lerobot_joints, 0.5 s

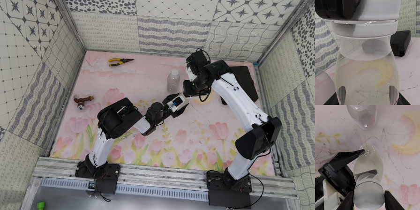R joints 31 104 106 -75 -1 17, 342 -93 213, 23 17 -96, 26 -96 -10, 39. L joints -47 122 47 74 0 18, 361 -73 114, 69 -72 -4, -70 -65 -28, 58. Camera -98 26 920, 46 3 -89, 8 -100 1
{"right_j1.pos": 30.6, "right_j2.pos": 104.4, "right_j3.pos": 105.9, "right_j4.pos": -74.9, "right_j5.pos": -0.7, "right_j6.pos": 16.6, "right_grip.pos": 46, "left_j1.pos": -47.0, "left_j2.pos": 122.1, "left_j3.pos": 46.5, "left_j4.pos": 74.4, "left_j5.pos": 0.0, "left_j6.pos": 17.9, "left_grip.pos": 68}

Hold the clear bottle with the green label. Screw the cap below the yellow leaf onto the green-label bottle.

{"right_j1.pos": 30.8, "right_j2.pos": 104.5, "right_j3.pos": 106.1, "right_j4.pos": -75.8, "right_j5.pos": -0.3, "right_j6.pos": 37.1, "right_grip.pos": 39, "left_j1.pos": -47.0, "left_j2.pos": 121.9, "left_j3.pos": 46.6, "left_j4.pos": 75.0, "left_j5.pos": 0.0, "left_j6.pos": 17.8, "left_grip.pos": 21}
